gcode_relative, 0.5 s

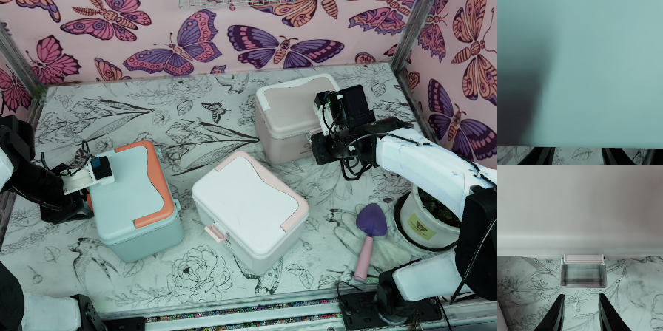R 346 -219 120, 56 11 -82, 20 -98 1, 31. L 242 308 127, 9 -31 -95, -95 -31 1, 43. Camera -128 5 782, 55 -6 -83, -10 -99 0

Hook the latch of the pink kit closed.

T1 G91 G1 X-0.4 Y-1.1 Z-0.6 A-0.4 B0.1 C-0.1 S66.1
T2 G91 G1 X-1.0 Y-0.9 Z0.3 A0.4 B0.1 C0.5 S56.5
